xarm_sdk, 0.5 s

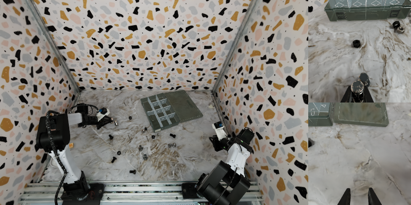R 246 -397 123, 68 24 -69, 33 -94 0, 25. L 409 231 66, 34 -80 -49, -93 -37 -5, 14. Camera -131 -47 883, 65 -2 -76, -1 -100 1
right.set_servo_cartesian([246.3, -397.4, 123.1, 179.6, -46.0, 19.9])
right.set_gripper_position(223)
left.set_servo_cartesian([408.8, 231.3, 65.9, -174.4, -60.3, -73.2])
left.set_gripper_position(130)

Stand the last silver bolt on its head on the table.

right.set_servo_cartesian([246.3, -397.5, 123.2, 179.4, -46.1, 20.0])
left.set_servo_cartesian([424.0, 229.5, 86.4, -167.4, -65.8, -79.8])
left.set_gripper_position(0)
